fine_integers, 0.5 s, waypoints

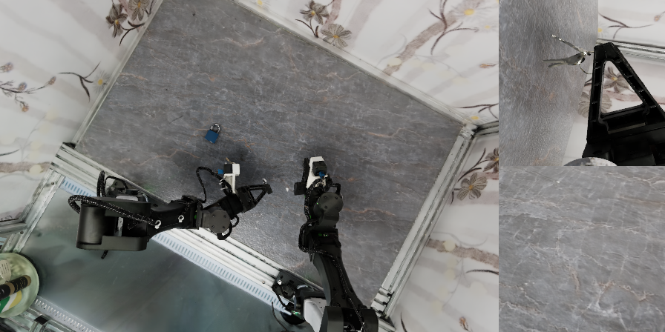R 366 -100 90, 72 53 -44, 58 -82 -5, 1. L 238 -27 106, 80 -56 -22, 24 -4 97, 31. Camera 234 31 920, 5 2 -100, 48 -87 1
36631,-9988,9002,-22963,-6940,-14097,135,23840,-2720,10615,15850,9338,6132,3125

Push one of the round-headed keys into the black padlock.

36276,-10094,7651,-23165,-7273,-14270,0,23837,-2842,9709,15821,9602,6187,1894
